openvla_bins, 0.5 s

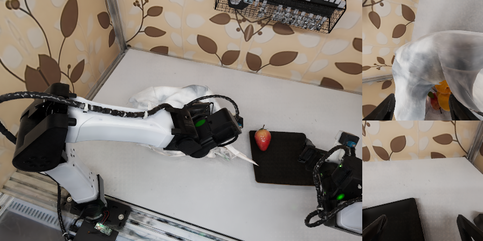R 435 82 710, 29 -57 77, 95 29 -14, 93. L 53 -15 686, 8 -38 92, 12 92 37, 67. Camera 710, 0 -60 -80

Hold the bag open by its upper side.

128 128 128 128 128 128 255 126 131 131 128 125 130 188
